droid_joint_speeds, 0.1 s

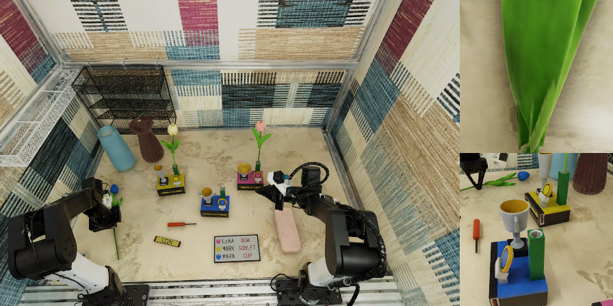R joints -4 85 34 7 -76 -44, 295 -167 154, 26 95 -18, 97 -26 0, 0. L joints 18 91 45 -39 0 1, 242 385 13, 6 2 -100, 30 -95 -1, 4. Camera -116 -60 887, 62 -1 -78, -3 -100 -1

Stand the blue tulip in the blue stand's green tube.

[0.00, 0.00, 0.00, 0.00, 0.00, 0.00, 1.00, 0.00, -0.09, 0.06, -0.15, 0.02, -0.01, 1.00]
